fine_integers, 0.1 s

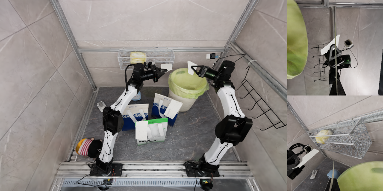R 518 -259 425, 66 75 -3, 66 -59 -47, 1. L 493 -74 416, 25 -96 9, 0 10 100, 0. Camera -122 62 887, 65 1 -76, 0 -100 -1
51767,-25915,42501,-17533,-3241,-13588,60,49341,-7417,41563,14652,2050,1929,18

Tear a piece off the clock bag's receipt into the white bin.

52171,-25719,41354,-17615,-3446,-13131,0,49828,-8269,39677,14838,2037,1568,0
